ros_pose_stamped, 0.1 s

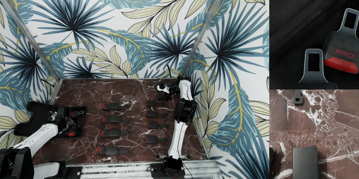R 468 -304 121, 10 80 -60, 99 -5 10, 66. L 285 363 61, 39 40 -83, 75 -66 3, 53. Camera -74 -72 894, 61 -6 -79, -4 -100 4
right_pose: {position: {x: 0.4676, y: -0.3039, z: 0.1209}, orientation: {x: -0.634, y: -0.630, z: -0.354, w: 0.276}}
right_gripper: {position: 0.0655}
left_pose: {position: {x: 0.2851, y: 0.3629, z: 0.0607}, orientation: {x: -0.870, y: -0.399, z: -0.270, w: 0.107}}
left_gripper: {position: 0.0529}

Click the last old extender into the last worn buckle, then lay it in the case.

right_gripper: {position: 0.0664}
left_pose: {position: {x: 0.2780, y: 0.3693, z: 0.0472}, orientation: {x: -0.866, y: -0.401, z: -0.269, w: 0.126}}
left_gripper: {position: 0.0120}
